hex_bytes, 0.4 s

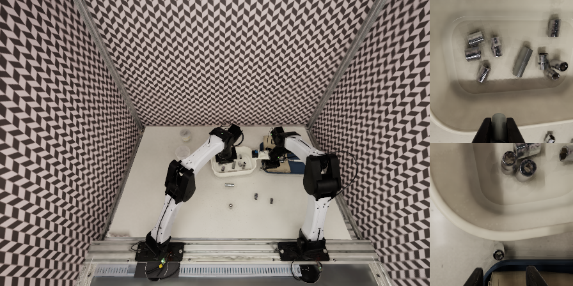R 255 829 511, -33 94 2, 3 -1 100, 37. L 49 772 496, 10 98 14, 99 -12 10, 13. Camera 882, -1 78 63, 100 2 0

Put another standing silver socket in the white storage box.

7FF8068078008008009217FB7FD7FF800800800FFF
